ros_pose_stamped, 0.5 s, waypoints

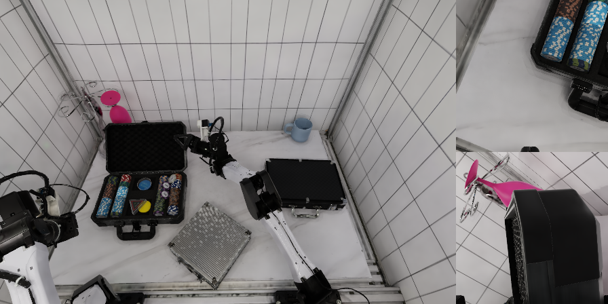R 580 130 141, 43 90 7, 56 -21 -80, 92. L 167 398 217, 48 19 -85, 37 -93 0, 0. Camera -126 -59 881, 65 -1 -76, -1 -100 -1
right_pose: {position: {x: 0.5797, y: 0.1304, z: 0.1410}, orientation: {x: -0.680, y: -0.067, z: -0.375, w: 0.626}}
right_gripper: {position: 0.0916}
left_pose: {position: {x: 0.1666, y: 0.3984, z: 0.2168}, orientation: {x: -0.945, y: -0.182, z: -0.266, w: 0.051}}
left_gripper: {position: 0.0000}

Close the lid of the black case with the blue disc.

right_pose: {position: {x: 0.5798, y: 0.1383, z: 0.1201}, orientation: {x: -0.687, y: -0.068, z: -0.366, w: 0.624}}
right_gripper: {position: 0.0926}
left_pose: {position: {x: 0.1667, y: 0.3984, z: 0.2168}, orientation: {x: -0.945, y: -0.182, z: -0.266, w: 0.051}}
